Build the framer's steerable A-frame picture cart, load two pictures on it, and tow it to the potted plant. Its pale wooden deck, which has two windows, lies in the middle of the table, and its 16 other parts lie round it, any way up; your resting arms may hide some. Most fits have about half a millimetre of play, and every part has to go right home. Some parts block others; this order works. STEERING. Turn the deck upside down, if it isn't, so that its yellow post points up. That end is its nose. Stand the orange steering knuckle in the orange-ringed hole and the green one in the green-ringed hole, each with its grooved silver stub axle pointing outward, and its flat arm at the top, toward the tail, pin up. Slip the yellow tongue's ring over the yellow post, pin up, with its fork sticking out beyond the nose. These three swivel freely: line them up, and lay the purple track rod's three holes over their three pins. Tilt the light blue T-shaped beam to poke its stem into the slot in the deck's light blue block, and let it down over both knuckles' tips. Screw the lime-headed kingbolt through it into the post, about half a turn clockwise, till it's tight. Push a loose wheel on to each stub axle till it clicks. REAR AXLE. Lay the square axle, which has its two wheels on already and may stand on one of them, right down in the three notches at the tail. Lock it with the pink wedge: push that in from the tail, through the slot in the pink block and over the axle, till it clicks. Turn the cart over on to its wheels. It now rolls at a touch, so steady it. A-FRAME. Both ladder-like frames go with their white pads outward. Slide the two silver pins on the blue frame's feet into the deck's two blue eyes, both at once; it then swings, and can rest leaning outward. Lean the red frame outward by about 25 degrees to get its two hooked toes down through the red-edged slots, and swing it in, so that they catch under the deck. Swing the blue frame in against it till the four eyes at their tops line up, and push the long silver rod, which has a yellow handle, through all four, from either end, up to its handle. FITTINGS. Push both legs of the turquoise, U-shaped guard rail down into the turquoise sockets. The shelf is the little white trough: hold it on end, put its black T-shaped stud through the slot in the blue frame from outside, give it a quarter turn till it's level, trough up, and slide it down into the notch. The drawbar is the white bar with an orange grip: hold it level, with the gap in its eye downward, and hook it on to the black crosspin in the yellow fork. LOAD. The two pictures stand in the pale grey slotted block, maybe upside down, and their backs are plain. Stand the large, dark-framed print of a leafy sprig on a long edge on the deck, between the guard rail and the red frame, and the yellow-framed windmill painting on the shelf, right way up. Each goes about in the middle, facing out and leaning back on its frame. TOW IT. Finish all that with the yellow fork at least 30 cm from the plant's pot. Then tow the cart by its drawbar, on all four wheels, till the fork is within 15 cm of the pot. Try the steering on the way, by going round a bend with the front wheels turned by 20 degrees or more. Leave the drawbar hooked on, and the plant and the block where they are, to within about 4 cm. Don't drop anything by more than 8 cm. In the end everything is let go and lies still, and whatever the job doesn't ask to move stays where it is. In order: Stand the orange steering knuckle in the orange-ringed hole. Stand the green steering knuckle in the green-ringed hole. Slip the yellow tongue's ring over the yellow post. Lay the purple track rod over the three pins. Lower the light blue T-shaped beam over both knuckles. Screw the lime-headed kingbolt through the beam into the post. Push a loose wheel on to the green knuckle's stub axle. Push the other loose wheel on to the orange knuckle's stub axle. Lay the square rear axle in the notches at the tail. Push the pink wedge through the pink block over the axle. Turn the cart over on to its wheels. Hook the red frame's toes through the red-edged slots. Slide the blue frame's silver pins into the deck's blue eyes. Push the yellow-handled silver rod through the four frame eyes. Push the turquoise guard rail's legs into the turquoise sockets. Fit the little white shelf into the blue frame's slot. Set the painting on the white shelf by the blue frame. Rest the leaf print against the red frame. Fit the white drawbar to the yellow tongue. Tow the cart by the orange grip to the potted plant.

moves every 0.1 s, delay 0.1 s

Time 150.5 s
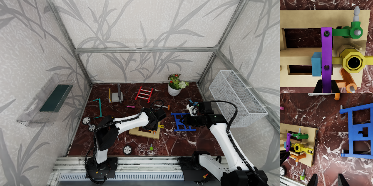C550 R567682338459584536589545496028 L513703336504597522598500481012

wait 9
L501503500
L502505499
L502506500
L502507499
L501509499
L501510499
L501513499
L501514499
